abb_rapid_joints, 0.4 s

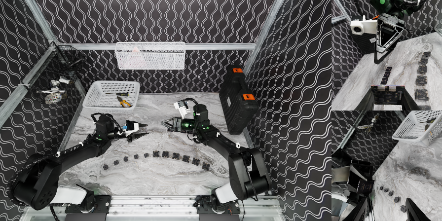R joints 17 85 49 14 -57 29, 326 -59 224, 23 95 -21, 60 -31 -74, 56. L joints -23 80 38 29 54 33, 287 41 220, 23 -96 -15, -92 -16 -36, 37. Camera -125 -62 879, 63 0 -78, 0 -100 0
T_ROB_R: MoveAbsJ [17.1,85.1,48.9,13.8,-57.1,29.1], vmax, fine, tool0;
T_ROB_R: g_MoveTo 56.4;
T_ROB_L: MoveAbsJ [-23.4,80.5,37.7,29.1,53.7,33.1], vmax, fine, tool0;
T_ROB_L: g_MoveTo 37.1;

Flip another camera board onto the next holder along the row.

T_ROB_R: MoveAbsJ [16.6,95.3,66.6,-22.7,-48.0,-5.1], vmax, fine, tool0;
T_ROB_R: g_MoveTo 56.8;
T_ROB_L: MoveAbsJ [-27.0,75.9,43.9,-5.1,38.5,40.6], vmax, fine, tool0;
T_ROB_L: g_MoveTo 31.7;
